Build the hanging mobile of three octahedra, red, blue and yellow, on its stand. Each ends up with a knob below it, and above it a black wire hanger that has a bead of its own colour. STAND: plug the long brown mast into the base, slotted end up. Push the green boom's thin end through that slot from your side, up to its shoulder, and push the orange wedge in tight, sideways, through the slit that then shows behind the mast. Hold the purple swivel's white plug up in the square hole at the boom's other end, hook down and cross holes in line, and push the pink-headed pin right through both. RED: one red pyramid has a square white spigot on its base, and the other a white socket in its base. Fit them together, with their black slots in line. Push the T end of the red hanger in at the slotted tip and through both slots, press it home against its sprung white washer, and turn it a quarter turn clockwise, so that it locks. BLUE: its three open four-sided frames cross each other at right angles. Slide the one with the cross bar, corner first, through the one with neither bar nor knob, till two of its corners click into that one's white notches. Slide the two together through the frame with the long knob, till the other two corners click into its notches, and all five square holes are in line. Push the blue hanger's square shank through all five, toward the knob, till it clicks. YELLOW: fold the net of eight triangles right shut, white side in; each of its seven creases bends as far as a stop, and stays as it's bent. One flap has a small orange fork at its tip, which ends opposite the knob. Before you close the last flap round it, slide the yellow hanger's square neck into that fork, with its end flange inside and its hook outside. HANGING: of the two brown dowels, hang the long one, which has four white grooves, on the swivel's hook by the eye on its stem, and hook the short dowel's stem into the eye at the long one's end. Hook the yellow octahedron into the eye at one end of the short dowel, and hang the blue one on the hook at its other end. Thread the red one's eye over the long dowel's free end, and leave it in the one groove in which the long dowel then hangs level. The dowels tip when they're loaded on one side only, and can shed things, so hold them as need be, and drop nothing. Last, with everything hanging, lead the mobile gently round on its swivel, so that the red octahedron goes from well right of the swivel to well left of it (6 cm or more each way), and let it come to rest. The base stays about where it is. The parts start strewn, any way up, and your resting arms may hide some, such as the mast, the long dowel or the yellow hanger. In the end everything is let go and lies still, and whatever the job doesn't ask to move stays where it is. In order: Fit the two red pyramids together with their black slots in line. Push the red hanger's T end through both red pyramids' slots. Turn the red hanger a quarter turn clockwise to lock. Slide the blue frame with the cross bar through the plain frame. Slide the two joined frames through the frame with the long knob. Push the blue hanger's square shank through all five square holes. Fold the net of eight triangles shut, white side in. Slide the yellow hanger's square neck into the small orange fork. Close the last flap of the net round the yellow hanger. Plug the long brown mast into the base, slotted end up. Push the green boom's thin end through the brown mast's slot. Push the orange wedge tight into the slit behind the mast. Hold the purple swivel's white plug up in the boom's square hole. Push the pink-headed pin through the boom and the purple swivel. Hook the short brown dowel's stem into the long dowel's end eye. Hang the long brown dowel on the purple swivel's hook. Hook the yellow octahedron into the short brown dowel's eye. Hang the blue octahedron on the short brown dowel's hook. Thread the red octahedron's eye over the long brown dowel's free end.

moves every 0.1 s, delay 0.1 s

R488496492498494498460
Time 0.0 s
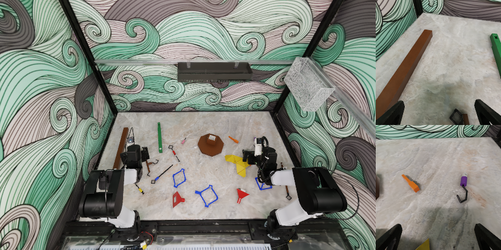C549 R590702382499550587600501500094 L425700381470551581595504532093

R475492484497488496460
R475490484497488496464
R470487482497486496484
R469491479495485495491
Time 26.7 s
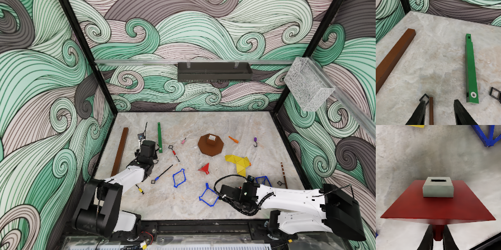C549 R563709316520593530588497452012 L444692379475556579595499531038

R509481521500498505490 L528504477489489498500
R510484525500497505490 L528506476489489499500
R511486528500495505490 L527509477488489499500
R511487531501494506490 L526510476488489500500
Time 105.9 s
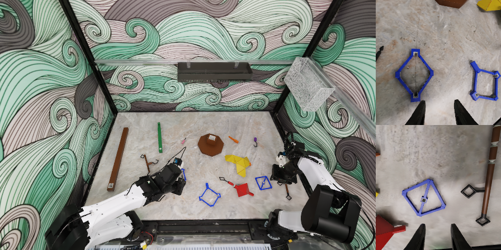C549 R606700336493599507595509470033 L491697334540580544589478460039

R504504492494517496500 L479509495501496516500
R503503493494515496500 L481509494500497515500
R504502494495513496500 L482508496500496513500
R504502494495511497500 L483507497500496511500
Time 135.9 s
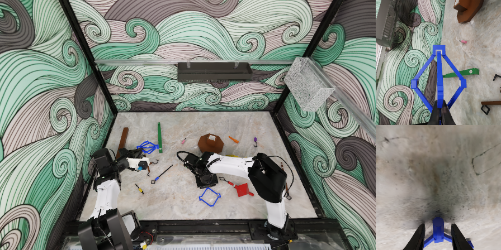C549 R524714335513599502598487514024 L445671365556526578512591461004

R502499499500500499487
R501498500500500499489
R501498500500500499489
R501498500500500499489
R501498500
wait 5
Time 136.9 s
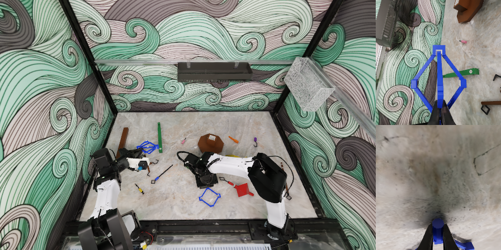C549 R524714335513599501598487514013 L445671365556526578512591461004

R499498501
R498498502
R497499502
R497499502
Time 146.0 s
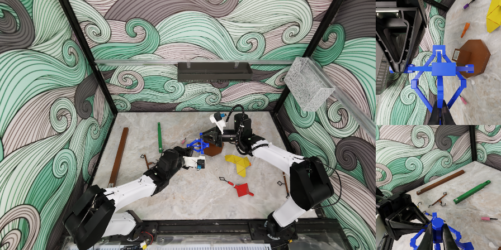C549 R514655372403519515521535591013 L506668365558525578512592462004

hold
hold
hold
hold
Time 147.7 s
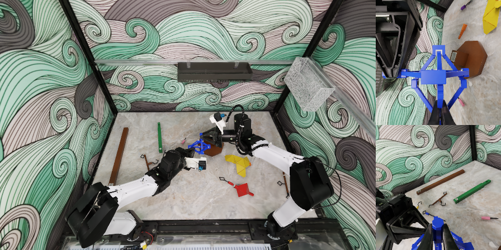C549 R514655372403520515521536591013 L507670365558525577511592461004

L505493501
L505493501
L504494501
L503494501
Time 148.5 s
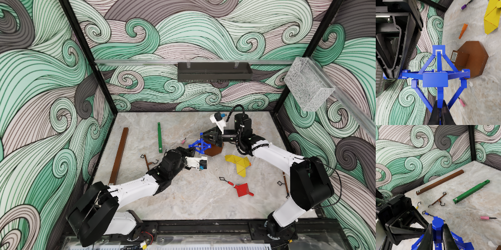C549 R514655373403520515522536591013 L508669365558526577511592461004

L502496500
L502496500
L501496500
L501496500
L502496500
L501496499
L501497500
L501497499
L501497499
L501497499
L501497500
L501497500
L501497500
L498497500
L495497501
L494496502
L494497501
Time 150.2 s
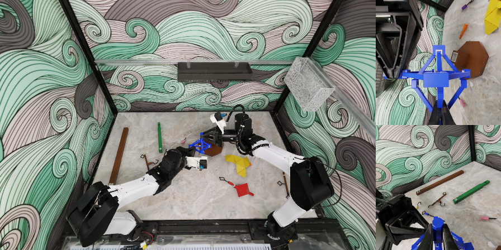C549 R514655373403519515522535591013 L508669365558526577511592461004

L494497501
L495499501
L492502502
L492502502
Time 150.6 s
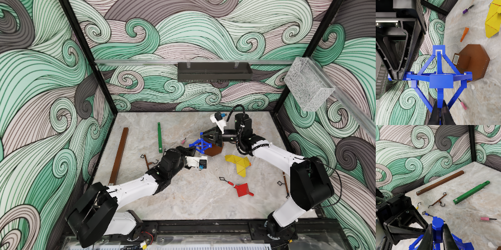C549 R514655372403519515521535591013 L509668365560524576512592462004

L492502502
L494502501
L494502501
R500502501 L494503502
R500502501 L494503502
R500503501 L495504502
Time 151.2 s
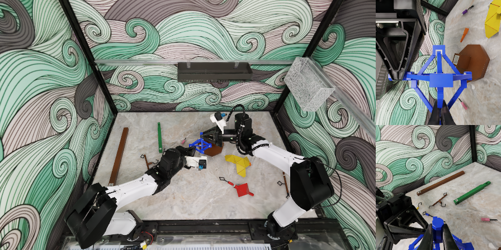C549 R514654372403519515521535591013 L508667365561524576511592462004

R500503501 L496504502
R500503500 L496504501
R500503500 L497504501
R500503500 L497504501
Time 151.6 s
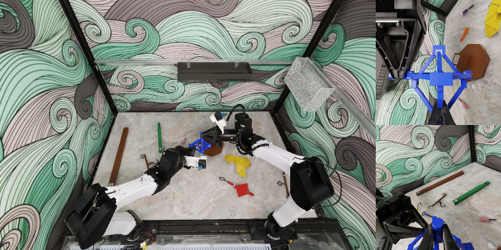C549 R514654373403519516521535591013 L508667365561524576511592462004

R500502499 L498504501
R500502499 L499504501
R500502499 L499503501
R500502499 L499503501
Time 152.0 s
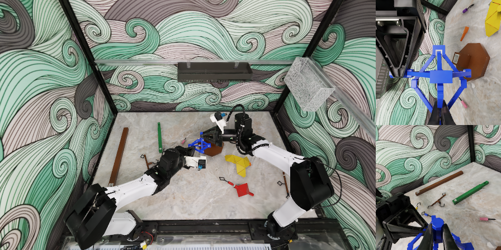C549 R514655373403519516522535591013 L507667365560524576511592462004

L500503500
L500502500
hold
hold
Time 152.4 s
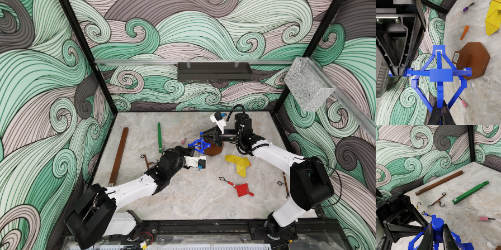C549 R514655373403519516522535591013 L507668365559524577511592462004

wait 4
L500502502501501500497
L499502504502502499497
L499502504
L500501503
R500498500 L503505498500503501497
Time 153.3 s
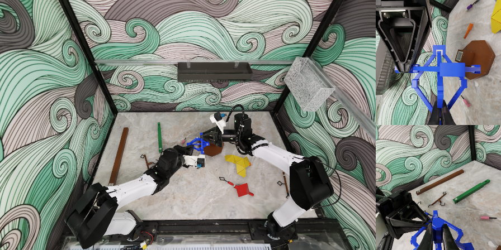C549 R514655373403520515521536591013 L506667367558522578514592464004

R500498500 L504505497499504502497
R500498500 L504505497499504502497
R500498500 L504505497499504502497
R500498500 L504505497499503501497
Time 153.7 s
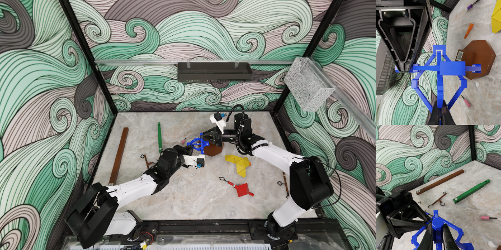C549 R514655373403520515521536591013 L506667367559521578513592464004

R500498500 L502504498
R500498500 L501503499
R500498500 L500503500
R500498500 L499503500
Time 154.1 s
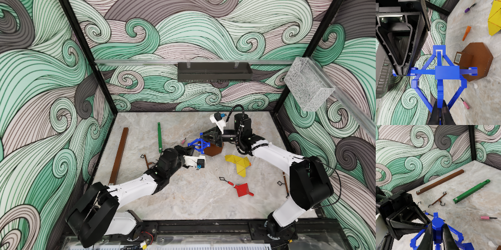C549 R514655373403520515521536591013 L507668366561522576512592464004

R500498500 L499502500
R500497500
R500497500
R500497500
R500497500
R500497500 L500502498498499501497
R500498500 L501503496497499500497
R500498500 L501503496497499500497
R500498500 L500501498
L500500498
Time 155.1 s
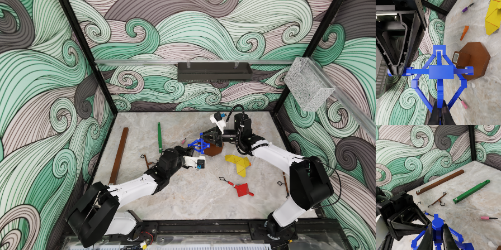C549 R514655373403520515521536591013 L507669366561524576511592462004

L500499498
L500499498
L500499498
L500498498
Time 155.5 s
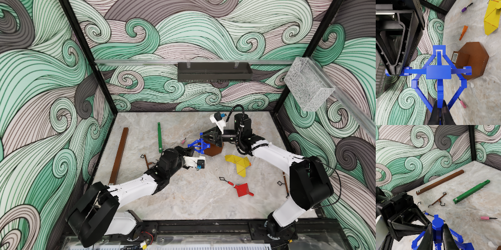C549 R514655373403520515521536591013 L507670366561524576511592461004

L500497499
L500497500
L500497500
L500498500
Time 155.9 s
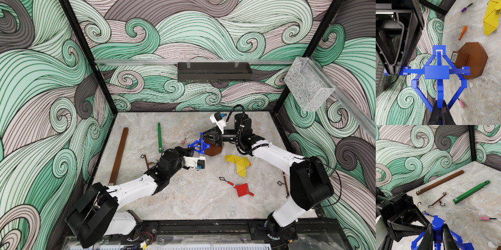C549 R514655373403519515521535591013 L507669365560525576512591461004

L500498500
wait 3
L500499502501501501497
L498498503
L499498503
L499498503
L499498503
L500498503
L500498502
L500498502
L501498502
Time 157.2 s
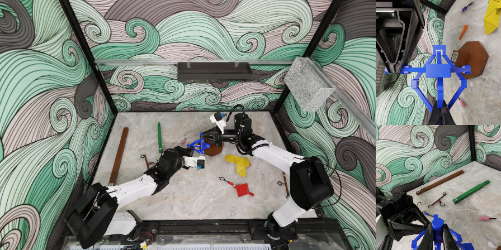C549 R514655373403519515521535591013 L506669365560525576512591461004

L501498501
L502498501
L501498501
L501498501
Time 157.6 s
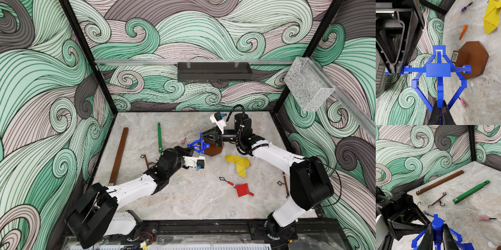C549 R514655373403519515521535591013 L506669366560525576511592462004

hold
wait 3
L502501500
L505500499
L506500499
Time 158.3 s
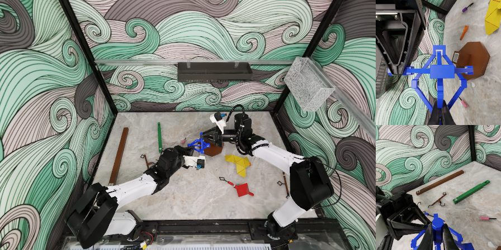C549 R514655373403519515521535591013 L507668366561524576511592462004

L507501499
L506503499499500500497
L506503499
L505502498
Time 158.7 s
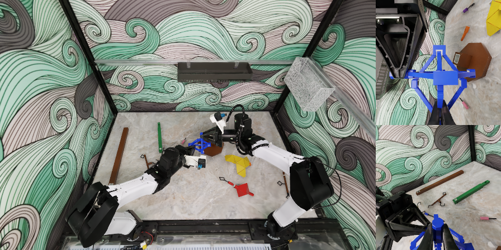C549 R514655373403520516522535591013 L508668366560524576511592462004

L505502498
L505502498
L505502498
L505502498
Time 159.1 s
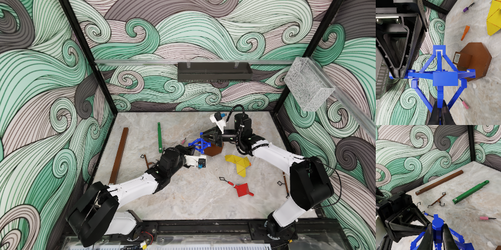C549 R514655373403520516522535591013 L508668366560524576511592462004

L505502497
L504502497
L504502497
L504501497
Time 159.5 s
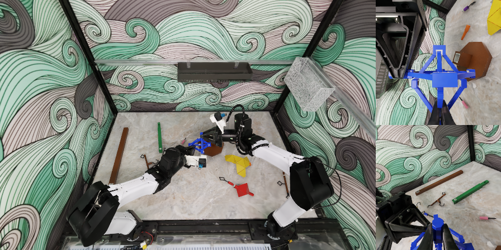C549 R514655373403520516522535591013 L508668366559524577512592462004

L504501497
L503501498
L503500498
L503500498
L503500498
L503500498
L503500498
L502500498
L502500498
L502500498
L502500498
L502500498
L499501499
L496501499500502499497
L494502499
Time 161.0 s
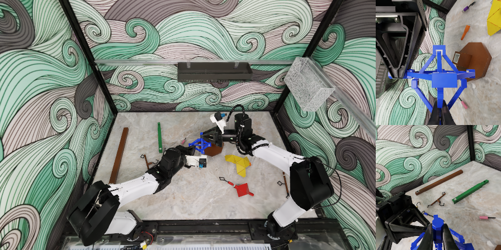C549 R515655373403520516522535591013 L508668366559524577512592462004

L495502499
L495502499
L495502499
L495502499
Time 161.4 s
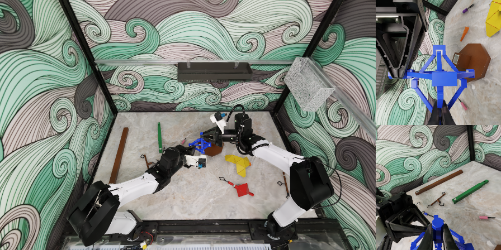C549 R515655373403520516522535591013 L508668366561524576512591461004

L495502499
L495501500
L494501501
R502501503 L491502504500496501497
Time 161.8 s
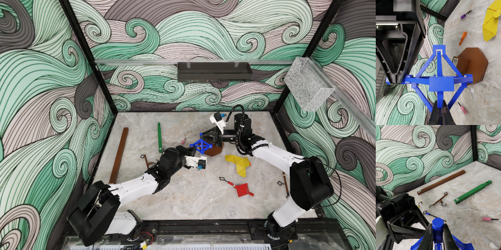C549 R514655372403519514520535591013 L509668365565523573511591461004

R503501505 L490503505499495502497
R503501506500503499490 L491503505499495502497
R503501506500503499490 L492503505499495502497
R503501506500503499490 L492503505499495502497
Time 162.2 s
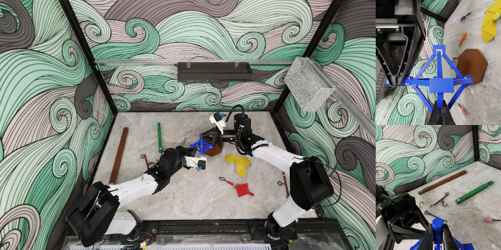C549 R514655371403519513519535592013 L509668364565523572511591461004

R503501505499503499490 L493503505499496502497
R503501505 L494503504499496501497
R502501504 L495502504499497501497
R501501502 L498502502
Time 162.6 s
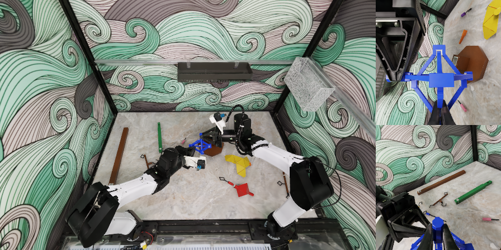C549 R514655372403519514520535591013 L508668365563524574511591461004

hold
L502500499
L502499499
L502499499
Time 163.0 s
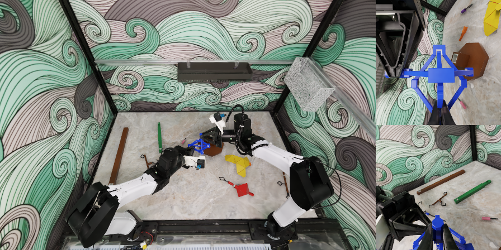C549 R514655372403520515521536591013 L507669366561525575511591461004

L502498499
L502498499
L502498499
L502498500
L501498500
L499498499
L498499497500500498497
L499499497
L499499497
L499498498
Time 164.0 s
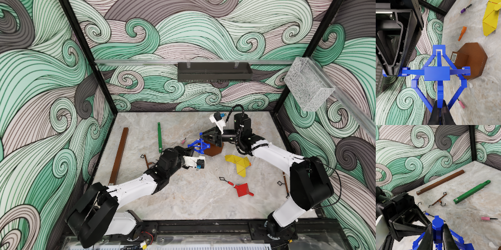C549 R514655372403520515521536591013 L507670365561525575512591460004

L499498498
L500498498
L500498498
L500498499
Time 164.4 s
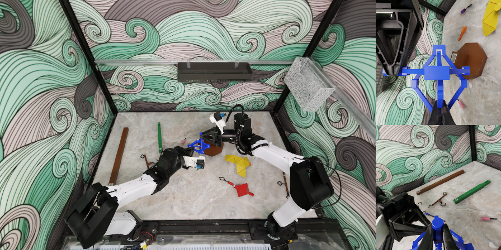C549 R514655372403520515521536591013 L507670365561525575512591460004

L500498499
L500498499
L501498500
L501497500
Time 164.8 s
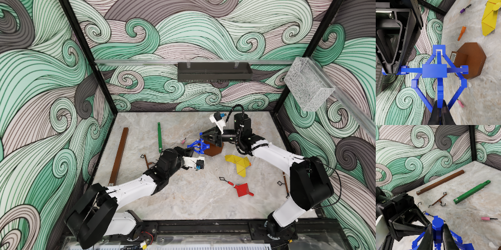C549 R514655372403520515521536591013 L506670365561525575512591460004

L501497500
L501498500
L501498500
hold
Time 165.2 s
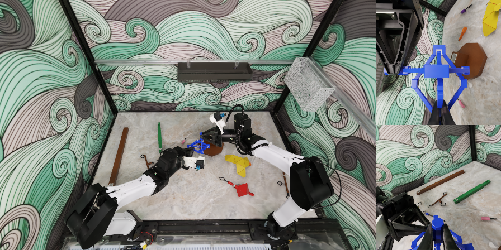C549 R514655372403520515521536591013 L506669365561524575512591460004

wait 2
L499499502
L498498503501500501497
L498498502
L498498503
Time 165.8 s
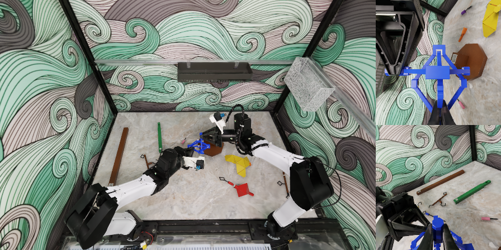C549 R514655372403520515521536591013 L506669365562524575513591460004

L498498502
L499498502
L499498502
L499498502
L499498502
L499498502
